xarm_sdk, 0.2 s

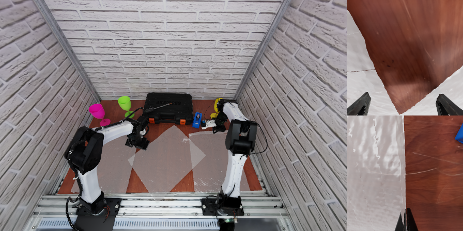R 417 -341 51, -10 10 -99, 99 2 -10, 2. L 314 161 17, -4 5 -100, -22 -97 -4, 89. Camera -52 -54 805, 63 -1 -78, 0 -100 1
right.set_servo_cartesian([416.6, -340.6, 50.7, -174.3, -5.7, 90.7])
right.set_gripper_position(17)
left.set_servo_cartesian([314.1, 161.2, 16.8, -177.8, 2.6, -12.8])
left.set_gripper_position(801)

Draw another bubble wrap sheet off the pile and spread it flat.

right.set_servo_cartesian([407.9, -376.8, 37.2, -170.0, -8.6, 90.6])
right.set_gripper_position(0)
left.set_servo_cartesian([313.2, 160.2, 8.0, -177.5, 3.1, -12.5])
left.set_gripper_position(808)
